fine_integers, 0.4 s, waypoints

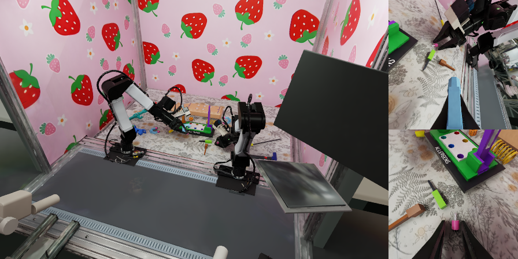R 206 -155 18, 34 63 -70, 88 -48 -1, 31. L 149 21 92, -16 -89 -43, -72 -19 66, 12. Camera -871 -350 872, 78 25 -58, 30 -95 0
20593,-15545,1811,-22170,-13072,-9341,3069,14867,2080,9223,18219,-9077,3584,1239

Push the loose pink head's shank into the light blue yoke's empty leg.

20872,-15803,1446,-22461,-12990,-9424,3093,14902,2138,9204,18231,-9083,3646,0
